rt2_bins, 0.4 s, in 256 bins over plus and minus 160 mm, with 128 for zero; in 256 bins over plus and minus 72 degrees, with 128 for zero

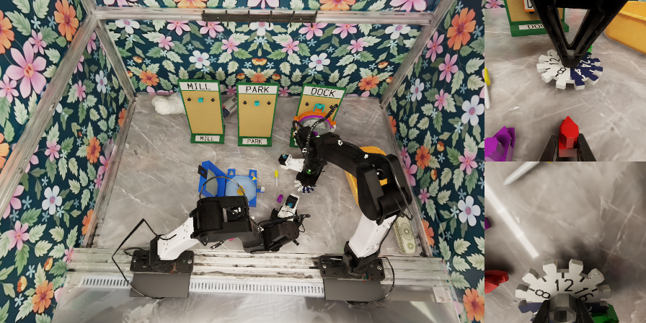R 288 -177 53, -1 0 -100, 88 -48 0, 21. L 204 -131 29, 84 -46 -30, -47 -88 4, 15. Camera -187 37 990, 51 2 -86, 3 -100 0

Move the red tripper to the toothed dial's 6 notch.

0 128 128 128 128 128 128 227 128 128 128 127 128 128 167
